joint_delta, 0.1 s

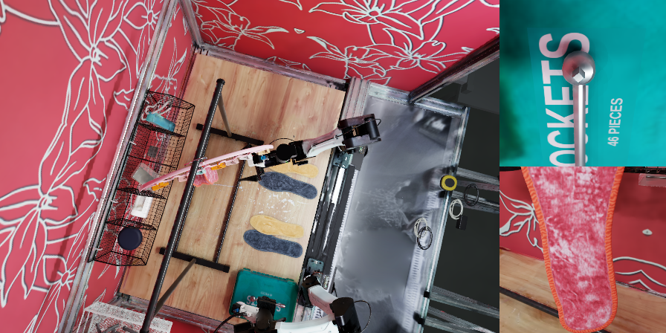R joints 30 96 41 54 -1 0, 419 -70 200, 86 50 -3, 50 -87 0, 93. L joints 29 79 66 -78 -1 27, 187 414 134, -1 -1 -100, 5 -100 1, 62. Camera 350 20 1314, 3 -9 -100, -96 -27 0

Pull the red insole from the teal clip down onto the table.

R499502505493497499501 L500500500500500500501
